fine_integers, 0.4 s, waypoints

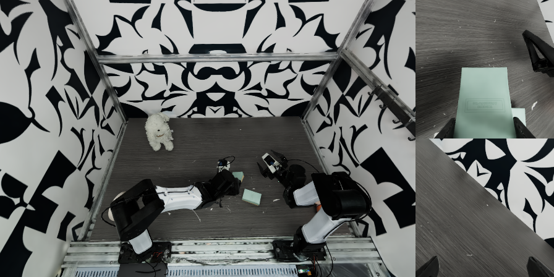R 376 -227 108, 90 40 -19, 43 -74 51, 87. L 257 -61 89, 53 -57 -63, -25 -81 52, 50. Camera -124 65 886, 63 -1 -78, -1 -100 0
37643,-22678,10755,20872,10935,19461,8654,25686,-6148,8939,23898,-1010,8175,5036

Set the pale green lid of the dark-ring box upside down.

37906,-18496,13528,16052,15554,21038,8588,27525,-4834,12971,21282,-587,6186,4846
